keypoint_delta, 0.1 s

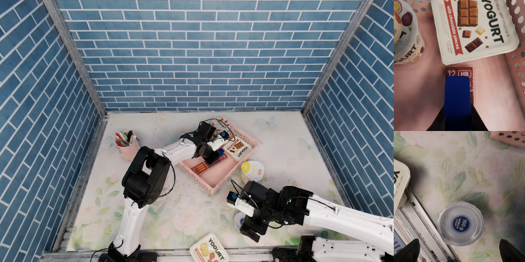R 189 762 234, -23 97 13, 48 -1 88, 92. L 95 816 536, 48 82 32, 55 0 -83, 24. Camera 874, 1 77 64, 100 -1 0

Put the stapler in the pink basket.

R500500500498500496502500504 L500518499490503506503504487
